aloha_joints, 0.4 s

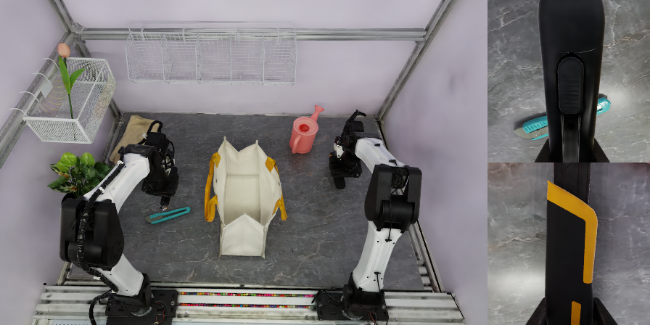R joints -4 121 91 -52 -1 -5, 434 -333 39, 15 0 -99, 1 -100 0, 35. L joints -6 96 72 -61 2 -1, 316 263 98, 8 -4 -100, -9 -100 4, 27. Camera -106 6 921, 55 1 -83, 2 -100 0
[-0.109, 1.678, 1.258, -1.056, 0.032, -0.015, 0.29, -0.072, 2.116, 1.593, -0.904, -0.024, -0.096, 0.38]

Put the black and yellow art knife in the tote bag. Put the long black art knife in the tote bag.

[-0.131, 1.506, 1.334, -1.208, 0.107, -0.077, 0.00, -0.074, 2.050, 1.627, -0.968, -0.025, -0.098, 0.00]
